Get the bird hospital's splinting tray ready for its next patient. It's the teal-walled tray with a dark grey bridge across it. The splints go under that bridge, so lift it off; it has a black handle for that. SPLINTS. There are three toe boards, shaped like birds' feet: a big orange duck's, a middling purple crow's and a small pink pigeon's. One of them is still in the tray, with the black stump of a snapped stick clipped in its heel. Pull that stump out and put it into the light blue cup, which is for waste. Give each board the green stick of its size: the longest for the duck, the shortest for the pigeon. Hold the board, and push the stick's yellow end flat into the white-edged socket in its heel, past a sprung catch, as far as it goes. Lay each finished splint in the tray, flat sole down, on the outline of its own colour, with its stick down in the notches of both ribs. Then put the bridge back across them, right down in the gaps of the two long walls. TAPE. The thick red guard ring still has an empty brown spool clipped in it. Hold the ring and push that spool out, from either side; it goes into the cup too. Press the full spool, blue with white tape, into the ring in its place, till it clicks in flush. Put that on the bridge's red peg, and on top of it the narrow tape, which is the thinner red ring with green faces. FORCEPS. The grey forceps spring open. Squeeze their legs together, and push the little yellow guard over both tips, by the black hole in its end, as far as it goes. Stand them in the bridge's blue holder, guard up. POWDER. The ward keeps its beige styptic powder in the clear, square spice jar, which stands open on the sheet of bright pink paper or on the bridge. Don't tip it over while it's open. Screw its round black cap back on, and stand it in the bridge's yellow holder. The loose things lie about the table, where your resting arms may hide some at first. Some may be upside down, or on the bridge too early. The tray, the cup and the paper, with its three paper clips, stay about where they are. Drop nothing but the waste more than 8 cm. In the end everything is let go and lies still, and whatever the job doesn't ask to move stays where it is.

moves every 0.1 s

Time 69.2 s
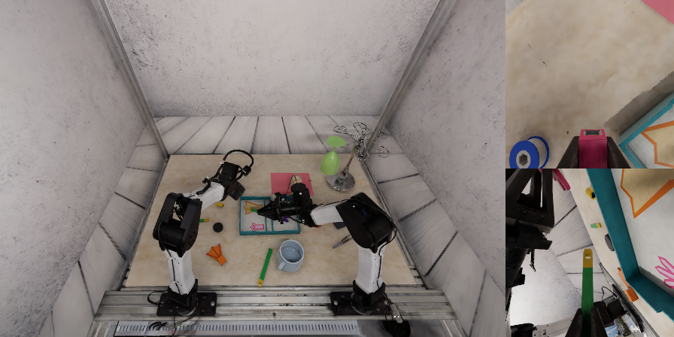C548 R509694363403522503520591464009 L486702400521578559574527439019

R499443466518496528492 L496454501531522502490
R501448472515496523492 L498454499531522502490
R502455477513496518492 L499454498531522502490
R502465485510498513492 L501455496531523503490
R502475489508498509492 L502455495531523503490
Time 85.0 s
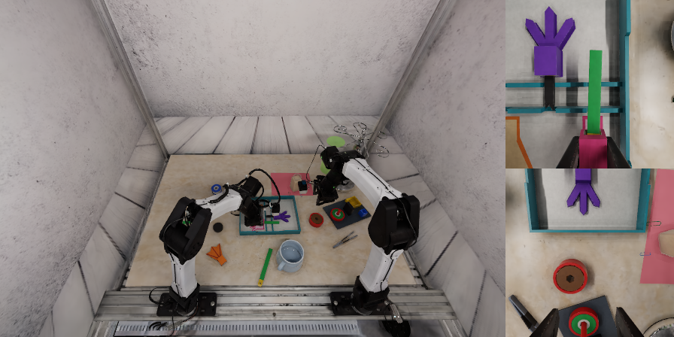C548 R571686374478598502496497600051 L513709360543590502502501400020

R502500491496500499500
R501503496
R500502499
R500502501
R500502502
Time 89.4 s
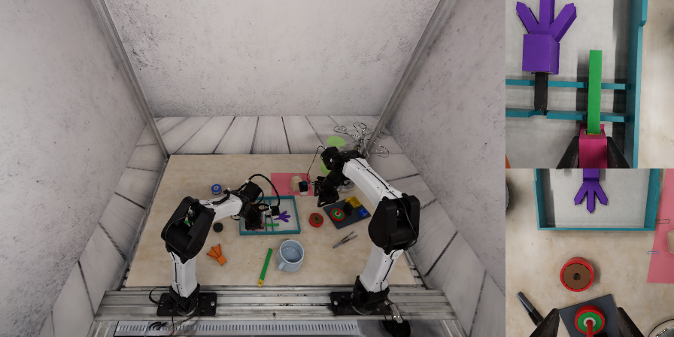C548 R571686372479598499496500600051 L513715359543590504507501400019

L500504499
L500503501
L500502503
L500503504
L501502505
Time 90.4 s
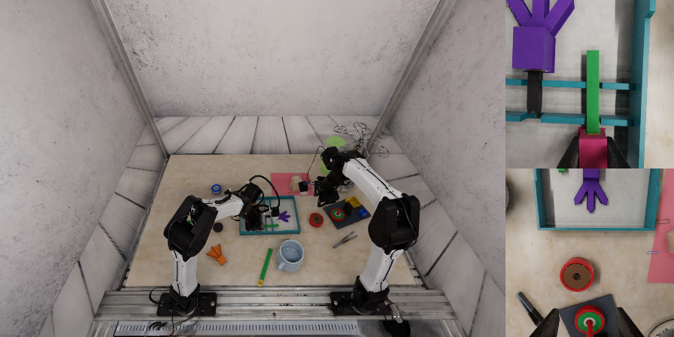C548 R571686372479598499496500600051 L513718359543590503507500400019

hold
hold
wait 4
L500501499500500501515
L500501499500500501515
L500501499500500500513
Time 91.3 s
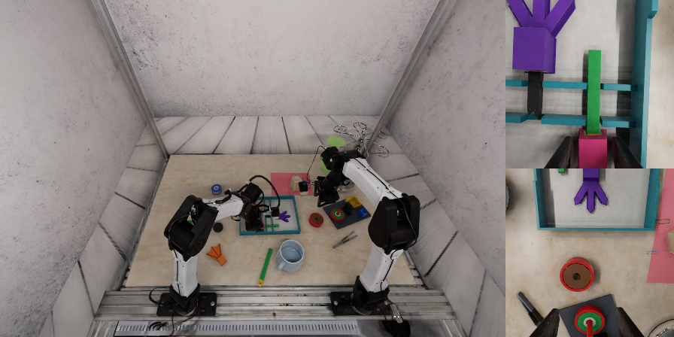C548 R571686372479598499496500600051 L513718359543590504507500400033

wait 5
L499498499
L498495499
R497501500 L497484499
R495503500 L496473499
R484508500 L491459498
R472513500 L488447497
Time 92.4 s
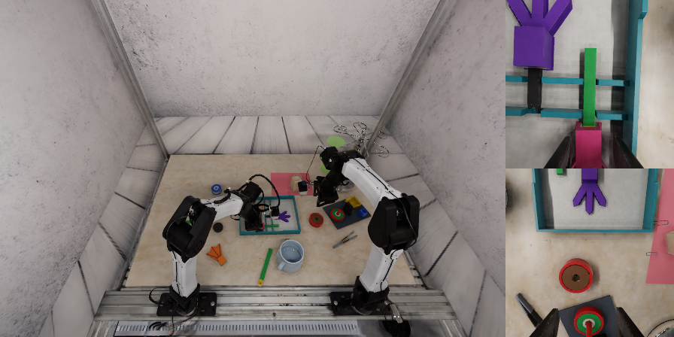C548 R569686373479598500496499600051 L512714358541591502508499400033

R473513499 L490451499
R470517498 L482457499
R468520499 L474465496
R464523499 L467467493
R460525498 L462473490
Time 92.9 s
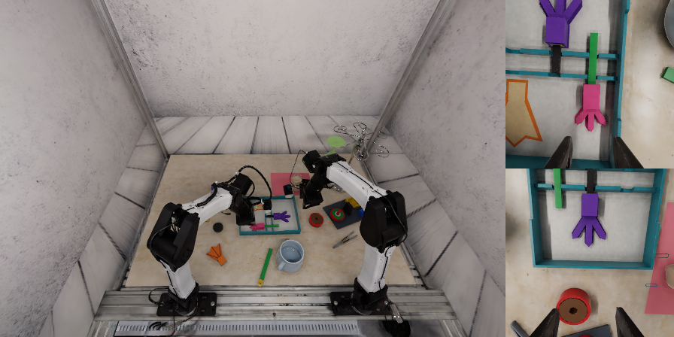C548 R555691373479598500494499600051 L503702358541591504510500400033

R461524499499503500500 L460481485500503499500
R464522500500504500500 L459489483500504499500
R473517500500504500500 L471491486500504498500
R477514501500503501500 L477494488501504497500
R480511502 L482495491502504497500
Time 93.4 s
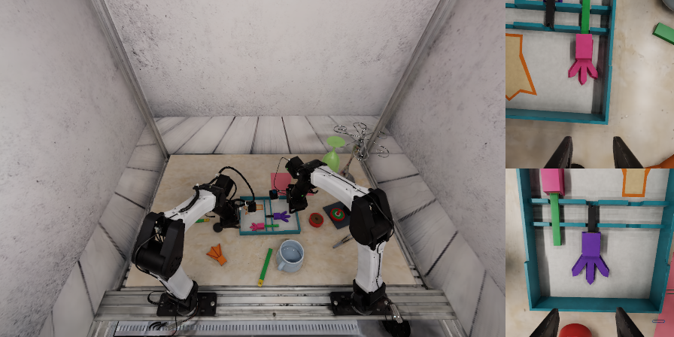C548 R543698372479598499495500600051 L488702354540592503510499401033

R481510502 L482496492502504497500
R481508502 L484495495503503497500
R483505503 L488493496503503496500
R485503503 L492493496502503496500
R489502503 L496491498503503496500
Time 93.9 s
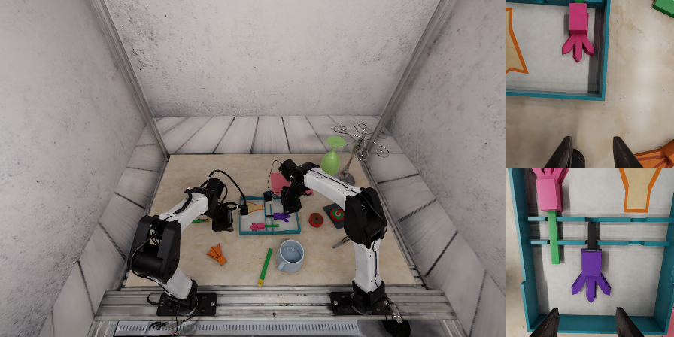C548 R538701371479598498496501600051 L481704353540592503509499400033

R491502502 L497491498502503497500
R491503502 L497493497502503497500
R490503502 L496494497502502497500
R489503502 L495495496502502497500
R490503502 L496493497502501496500
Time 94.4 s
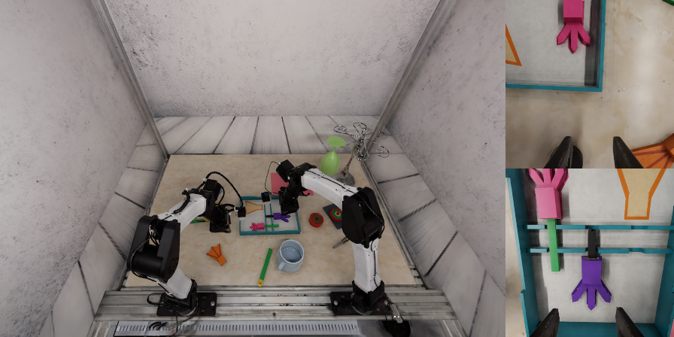C548 R536702371479598498496501600051 L479706352540592502508498400033

R493502502 L499490500503501496500
R495501502 L502489501503501496500
R496500502 L503489501503502496500
R496500502 L504489501503502496500
R496500502 L503489501503501497500
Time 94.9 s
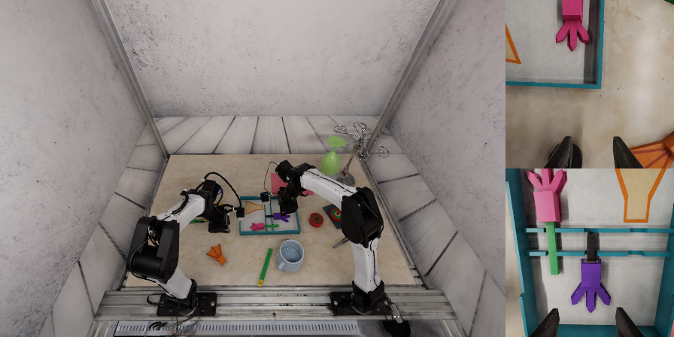C548 R535703372479598498496501600051 L478706351541591502508499400033

R496500502 L503490501503501497500
R498501501 L502493500
L501497500
hold
hold
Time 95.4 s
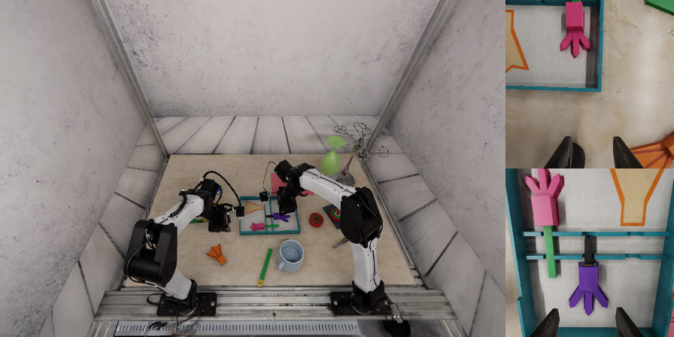C548 R534703372478598499497500600051 L479703352543590504507501400033

hold
R499504499
R498509499
R496519499
R495526498
R497525497
R498523497
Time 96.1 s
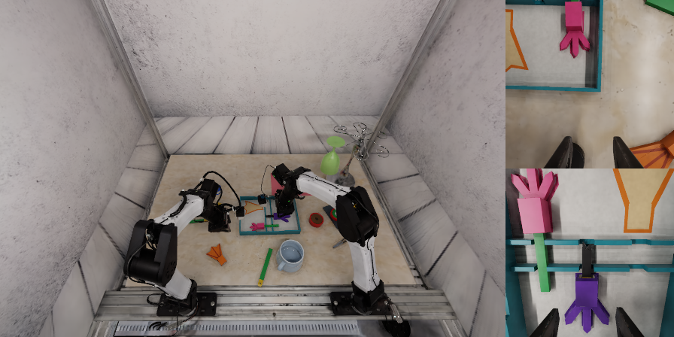C548 R532709372478598499496500600051 L479703352543590504507501400033

R498519498
R498518498
R498518497
R499514497
R500512496
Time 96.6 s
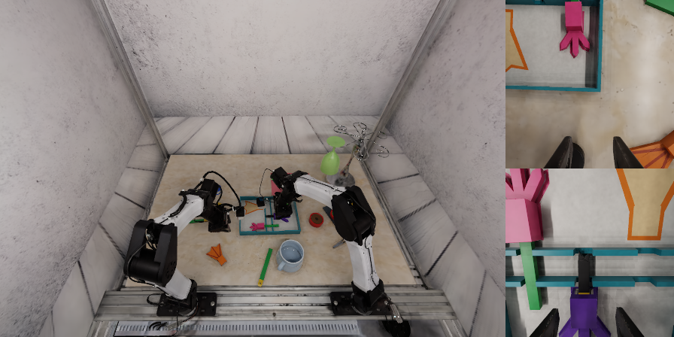C548 R531713373478598500496499600051 L479703352543590504507501400033

R500512497
R501513496
R501514495
R502513494
R502511495
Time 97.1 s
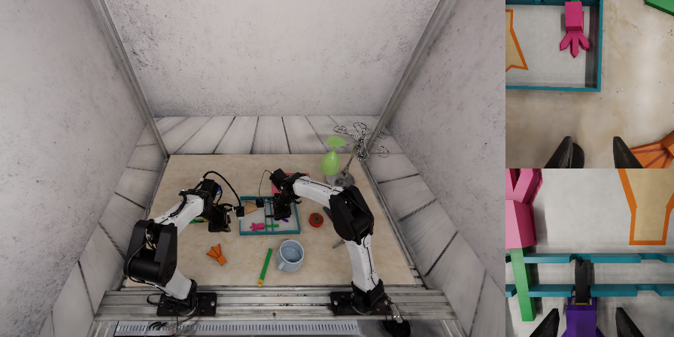C548 R530716373478597500497499600051 L479703352543590504507501400033

R502509495
R502507495
R503506494
R503506494
R503506494
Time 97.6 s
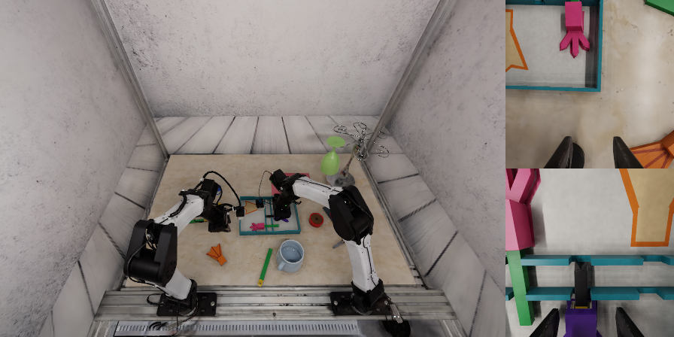C548 R530717373478598500497499600051 L479703352543590504507501400033

R503505495
R501503497500500499460
R501502499500500499460
R500500500501500500468
R500500500501500500478
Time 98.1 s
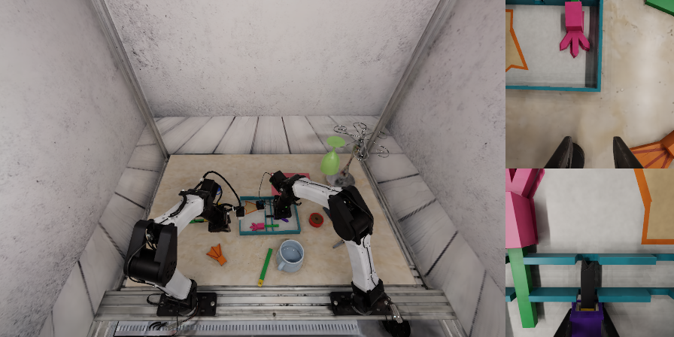C548 R531718372479598499497500600023 L479703352543590504507501400033

R500499500501500500478
R500499500501500500478
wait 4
R500496500 L506496500499500498500
R500493500 L512493500499500496500
R500481500 L527483497499499489511
R500470500 L539474494498499482511
R499454498501500503490 L549464488498499475505
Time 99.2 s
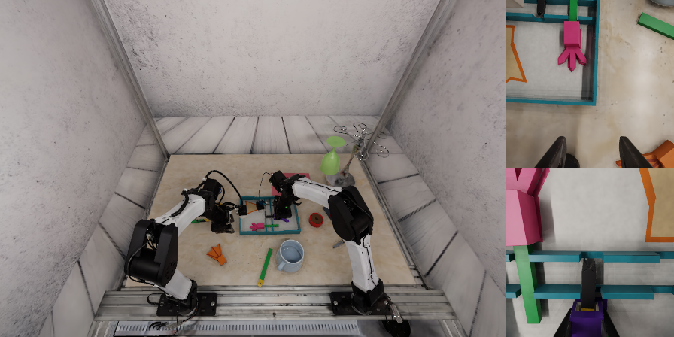C548 R531717371480598498497502600023 L484701350550587501508497400044

R497440497502500505490 L553454486499499471500
R497431486501501512490 L552449482500498469500
R496426477501501518490 L549450476498499468500
R495429465499502524490 L544454471496499468500
R496437458496502527490 L541454470496499468500
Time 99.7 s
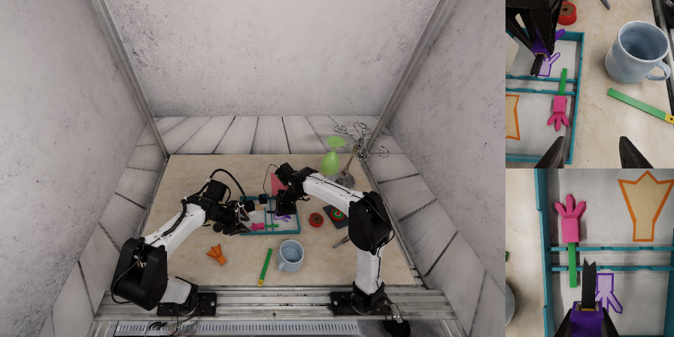C548 R531697364467595498497501600023 L501686343575566503509494401044

R494446456495502529490 L537452468497499467500
R492448459495502530490 L535450468497500467500
R490448461497503532490 L530448467498500467500
R489446462498503533490 L527446467498500467500
R489446462498503534490 L522445464499499467500
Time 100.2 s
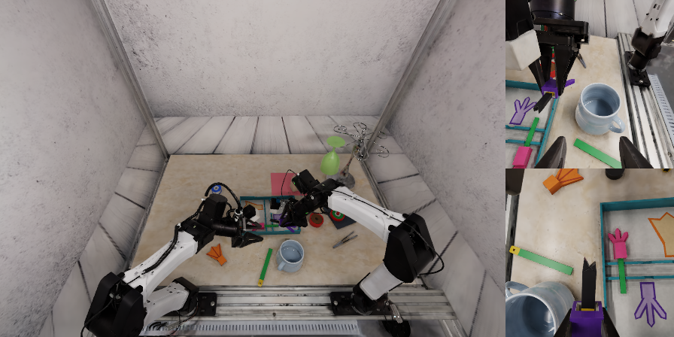C548 R531684345441580494500508600023 L512672329593536503508486401044

R488446463498502534490 L519443463499499467500
R489450467498502532490 L513444464500499468500
R489452469499502531490 L509446468500497470500
R490457475499501527490 L504453476500495474500
R491457474500501527490 L500456475500495476500
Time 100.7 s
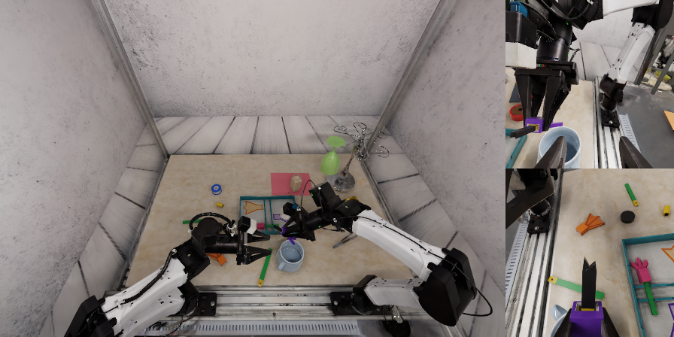C548 R531674332421561495503513599023 L517659314600507500501482402044

R490456470500500528490 L496458474499494476500
R491461474501499524490 L495466480499494480500
R492457472501500526490 L494473487499494484500
R492455471501500528490 L493478494499493487500
R494463475501500523490 L495488499499494491500
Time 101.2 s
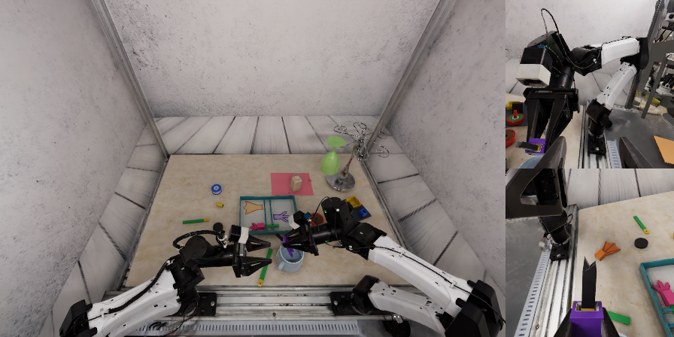C548 R529667319408538495502518598023 L516648304599487502499481402044

R494460476502500524490 L495491499500496492500
R494460480502501524490 L496493502500496494500
R497464478502501523490 L497494502501497495500
R498465487503502518490 L497492501502498495500
R498465492504503517490 L497493500502498495500
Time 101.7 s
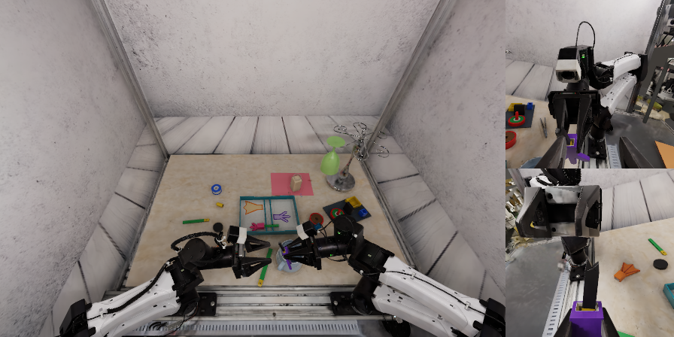C548 R528661310402519494498521598023 L515647304599485505502480402044

R498470493504504516490 L497494499501499496500
R500476491504504515490 L498495499501499497500
R501474492505504514490 L499496499
R501472495505504514490
R501473497505504513490
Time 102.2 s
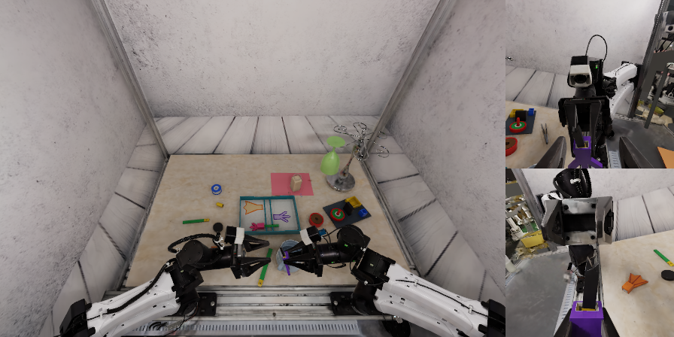C548 R527659305401510494497523597023 L515646304598481506502481402044

R501476497504504512490
R502476496505504513490
R502477497505503512490
R503478499505503511490
R503477502505503510490
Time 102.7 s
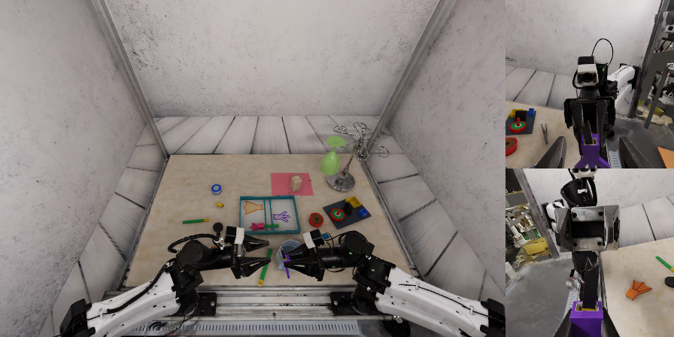C548 R527658303400504496497523597023 L515646304598481506502481402044

R503479502505503508490
R503480501505502508490
R503480501506502508490
R502483500505501506490
R501489500503501504490
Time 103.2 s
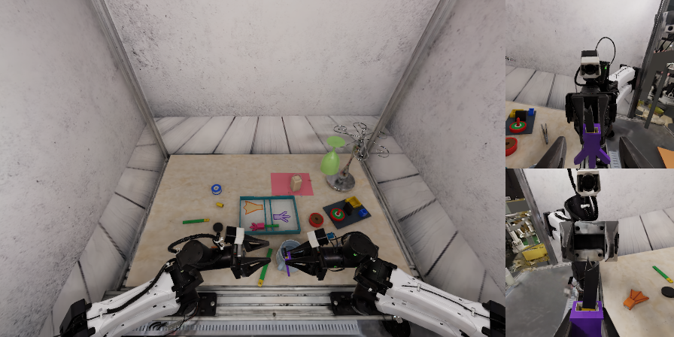C548 R527654303400498497497519598023 L515646304598481506502481402044

R500494501
R500496500
R500498500
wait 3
L502500500
L505499500
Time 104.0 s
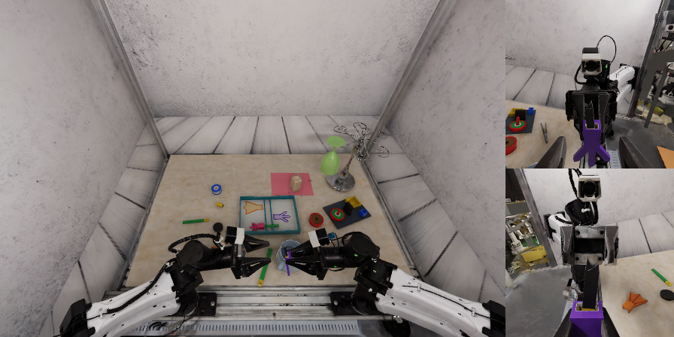C548 R527653303400497498497518598023 L515646304598482505502480402044

L512498500
L518496502501500500500
L514492503
L512483505504498496500
L510474504506498493500
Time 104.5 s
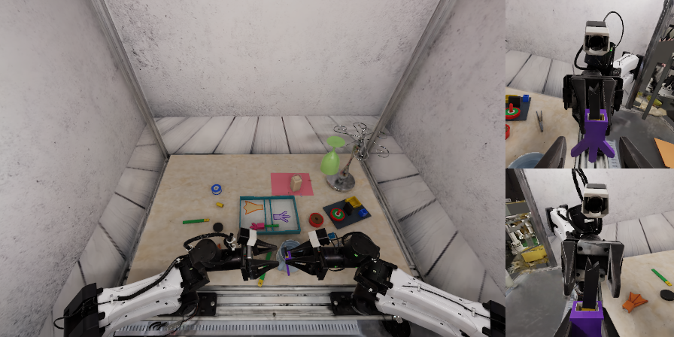C548 R527653303400497498497518598023 L521652304599489504501476403044

L510470502506498492500
L509472502506498493500
L508476503505498494500
L507477504504498494500
L508478504504498494500
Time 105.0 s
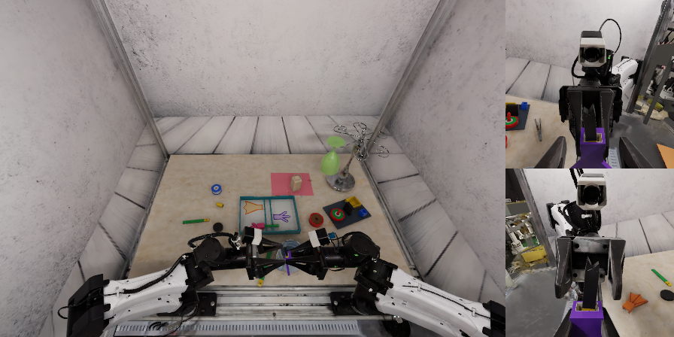C548 R527653303400497498497518598023 L525649304599487504501478402044

L507479503504498494500
L505478503504498494500
L504478503504498494500
L502477502504498493500
L501478502504499494500
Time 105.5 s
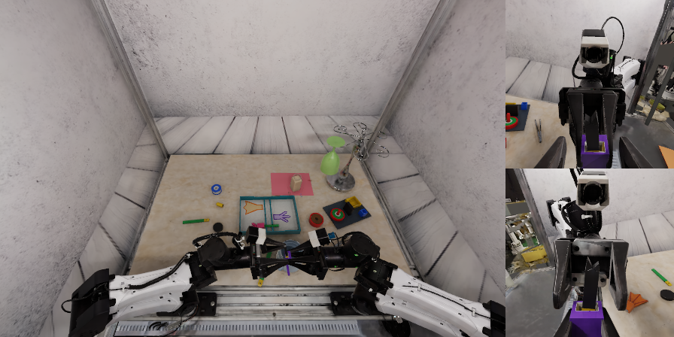C548 R527653303400497498497518598023 L527649304599487504501478402044

L500480502504499494500
L500481502504499495500
L500481502504499495500
L500484502503499495500
L500490502502499497460
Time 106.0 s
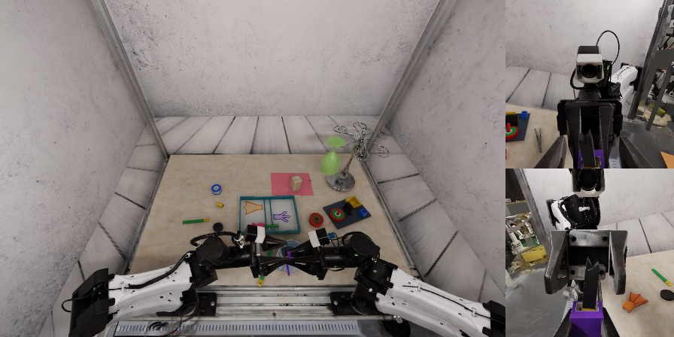C548 R527653303400497498497518598023 L527645304598483504501481402033

L500497501501499499460
L500499501500500500479
L500500500500500500492
L500500500500500500492
L500500499500501500492
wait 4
R500502500 L500498500
R500503500 L499496500500500499492
R500507500499499498490 L498490500501500497492
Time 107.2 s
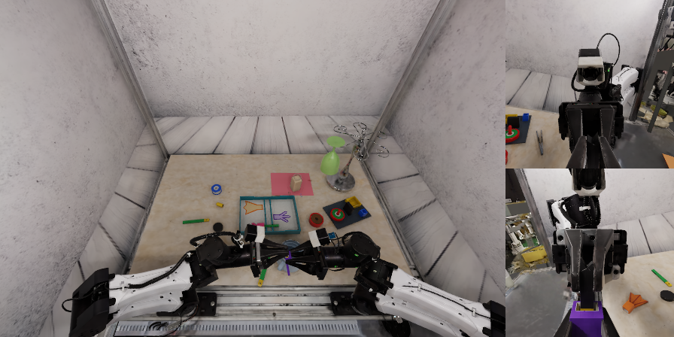C548 R527652303400497498497518598023 L527644304598482504501482402009

R500512500498499496490 L497484501501499496492
R500515499497499495490 L495480501502499495492
R500518499496499494490 L494475501502499494492
R500516500496499495490 L493473502502499494492
R500515500497500495490 L493472502502499495492
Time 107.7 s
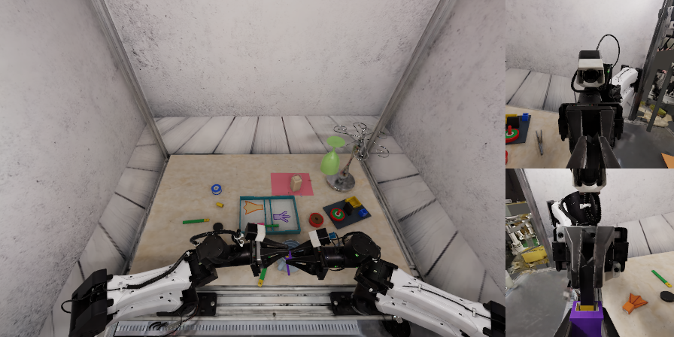C548 R527652303400497498497518598023 L527642305598482504501482402009

R500510501498500497490 L493472503501500497492
R500505501499500498490 L496481503499500501492
R500501500500500500490 L497488504497501505492
R500499501 L498492504496501507492
R505495505501503501490 L497493505496501506492
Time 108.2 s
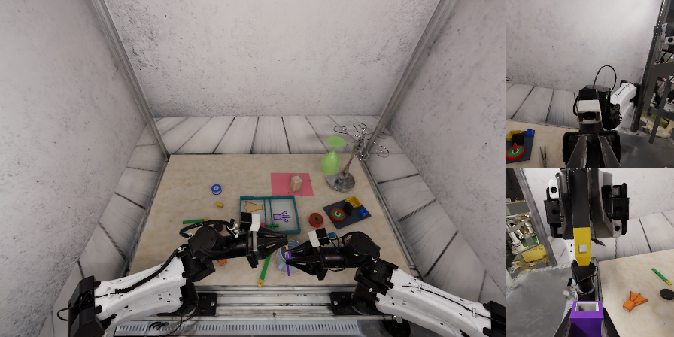C548 R527653303400498498498519598023 L525630306597478505501485401009

R510492510501506501490 L497494503496501505492
R519485518500511500490 L500507503496501507492
R525482526500515499490 L504517503497501509492
R524485524499514499490 L505521504497500509492
R524488523498513498490 L509531507498500512492
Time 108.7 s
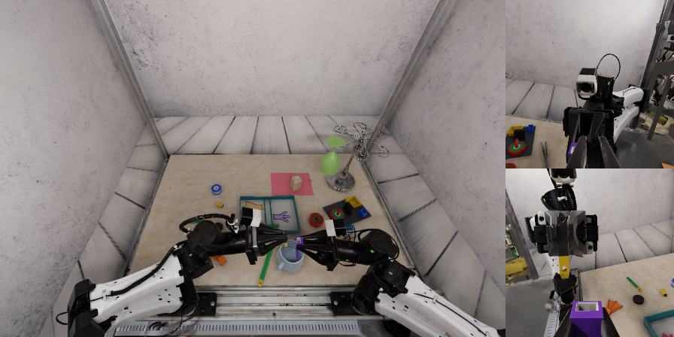C548 R536643311401493515514515598023 L525629308598483505502483401009

R523495524495513496490 L511538510500499514492
R526492525496514496490 L513543512501498516492
R527488522497513497490 L514549513501498518492
R526488520497512498490 L514551513502498518492
R525489520496512498490 L513551513502498518492
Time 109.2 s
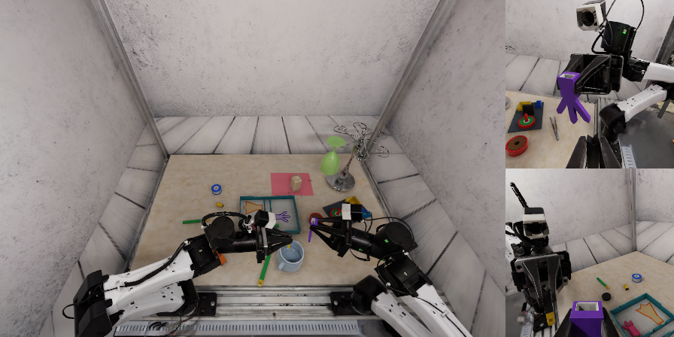C548 R547636322408495538537516592023 L531644312600501506506485401009

R517495513496507498490 L509539509502498514492
R515494512497506499490 L509540510502498514492
R516495514496507499490 L510541512503497515492
R519493518496509499490 L512547514503497517492
R514495514496507499490 L509537511502497514492
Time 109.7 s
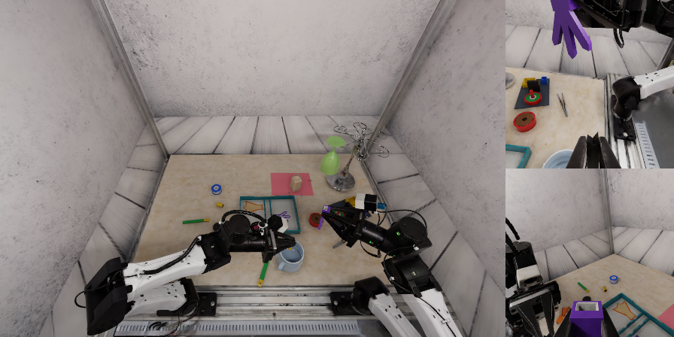C548 R556631329415495552551515585023 L536659317598520508510488401009

R508499509496503499490 L508536510503497514492
R504503507496501499490 L509536511504497514492
R505502508496502499490 L512541513503497516492
R505502507497502500490 L509537509502498514492
R503503504 L507533507502498513492
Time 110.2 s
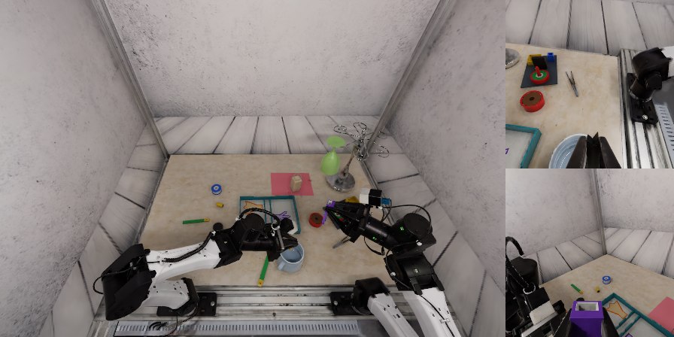C548 R558629331417496556554516582023 L540672321593535512515493401009

R501504502 L505528506503498511492
R500504502 L506526506503499510492
R500504502 L505526506502499510492
R500504502 L503523504501499509492
R500504502 L502519503501499507492
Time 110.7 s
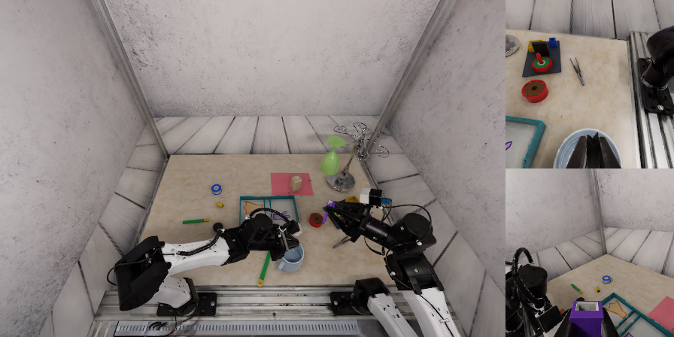C548 R558629331417496555554517582023 L542680324589544514517497401009

R500504502 L501514501501499506492
R500504502 L501514500500499505492
R500503501 L501513500500499505492
R500503501 L501515501500500506492
R500502501 L501515501500500506492
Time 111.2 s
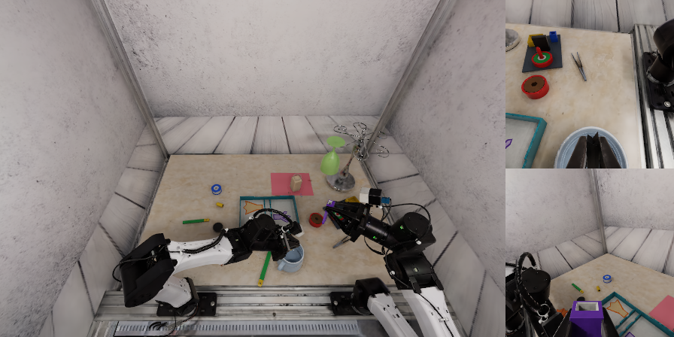C548 R558629332417496555554517582023 L543683325587547515517499402009

R500502501 L501513501500500505492
R500502501 L499511499500500505492
R500502501 L498510499500500504492
R500502501 L498508498500500503492
L498508498500500503492
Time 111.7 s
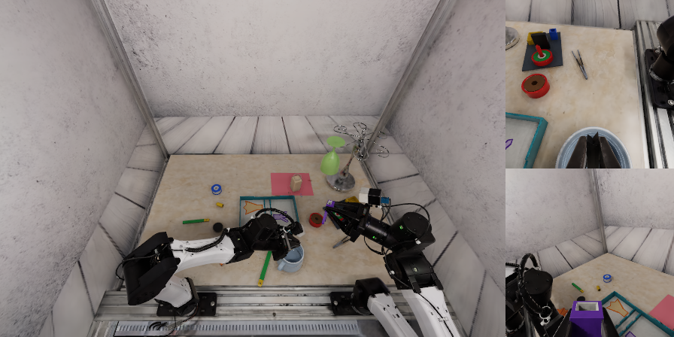C548 R558630332417496555554518582023 L544684325586548515517500401009

L498508498499499503492
L498508498499500503492
L498507498
L498505499
L499503499
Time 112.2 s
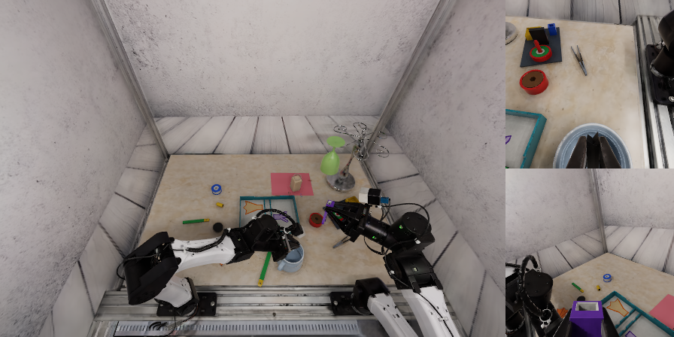C548 R558630332417497555554518582023 L543685325585550515517500402009

hold
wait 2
L500501500500500500514
L500501500500500500511
L500501500500500500509
hold
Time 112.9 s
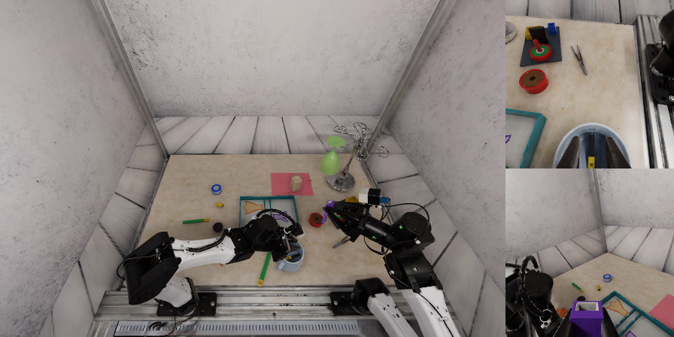C548 R558630332417497555554518582023 L543686325585550515517500402020

hold
hold
R499500499 L500500500500500500512
R499501499499500500490 L500500500500500500512
R494504497495498501490 L499500500500500500507
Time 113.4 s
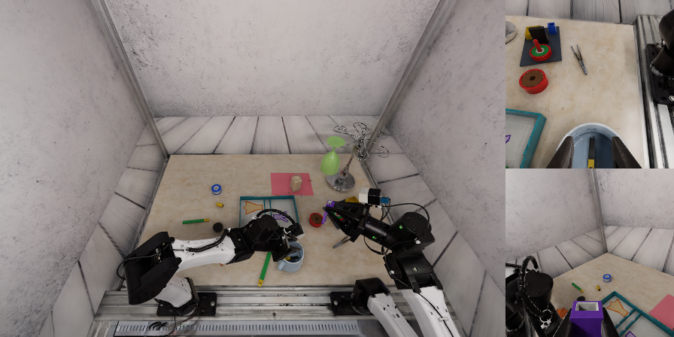C548 R558630332417497555554518582023 L543686325585550515517500402031

R490507496491496501490 L499500500
R483513494485493503490 L496496501500500501500
R480517494480491504490 L492493503500500502500
R478519493478491504490 L478494508499500506509
R478521493476491504490 L467491512499501508509
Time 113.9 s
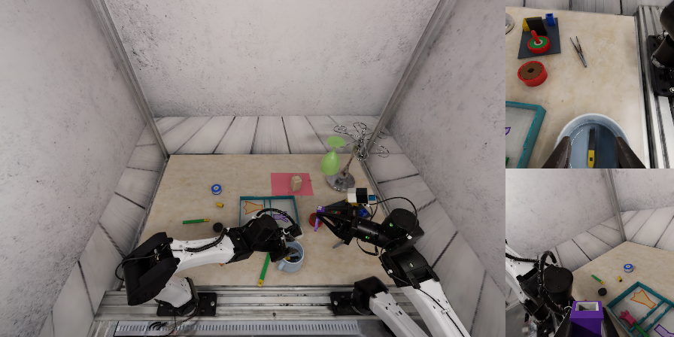C548 R550634329410502543541534584023 L540687326582555514518499402038

R485517495481495503490 L471488512500501506505
R488514496483496503490 L470491510499502507500
R488512496485496503490 L467499507498504510500
R485512494484494503490 L460503509497504512500
R489509496488496503490 L468500507498503508500
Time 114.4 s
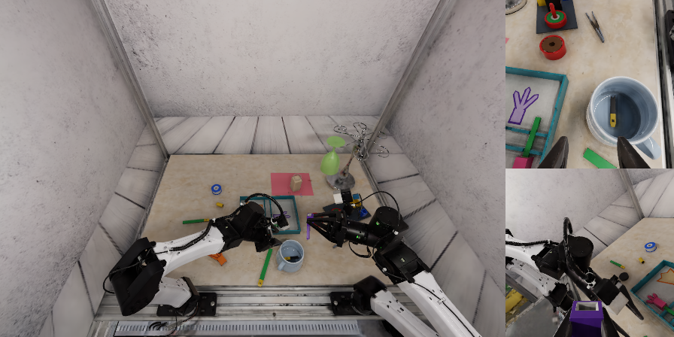C548 R545641327406508534533554578023 L526688334574565516520501402040

R489507496489496503490 L469499503498505508500
R488505495489495504490 L466500503498505509500
R484506493488493504490 L461500507498505510500
R488504495490495503490 L470497506498504507500
R488504494490495504490 L470498503498505507500
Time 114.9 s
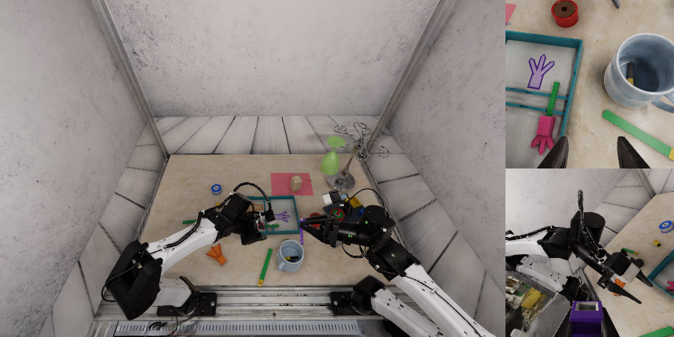C548 R540645326404510527527566570023 L514690339566574515520502402040

R488502493490495505490 L467500503497505508500
R485504491489493505490 L460502507496504510500
R488502493491494504490 L470501504497504508500
R488501493491494504490 L470504501496505509500
R487501491491493505490 L467506502495505509500
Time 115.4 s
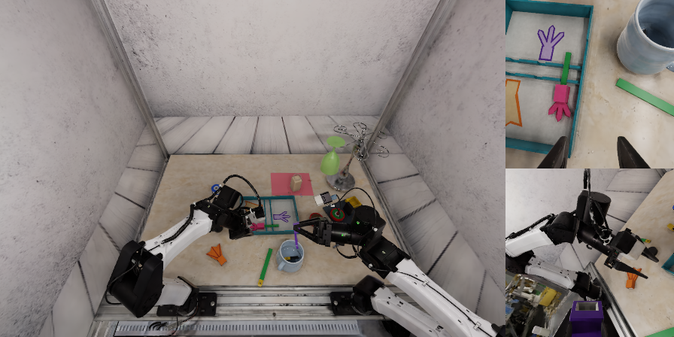C548 R535649325403510520520577560023 L501692343557582512517503401040

R484502488489491506490 L460506507495504511500
R488501490492493505490 L468503505496503508500
R488499490492493505490 L469504502496504509500
R487498490491492506490 L466505503496504510500
R484501489489490506490 L459507507495503512500
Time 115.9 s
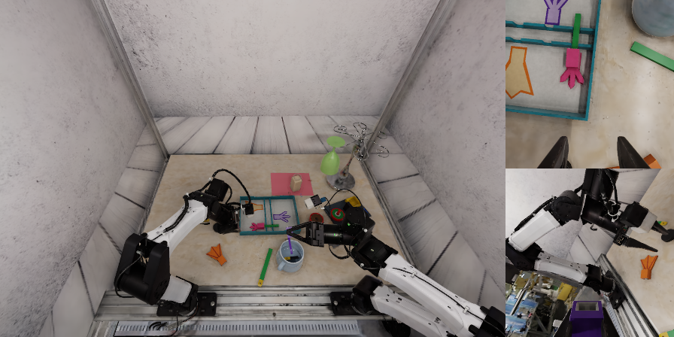C548 R531652323401509512514585550023 L489694348548587509515503401040

R488498490492492505490 L466505505496502510500
R487499490492492505490 L467504503496502510500
R487499489491492506490 L464504503496503511500
R485499487490491507490 L458505507495502512500
R489498490492493506490 L466504504496501510500
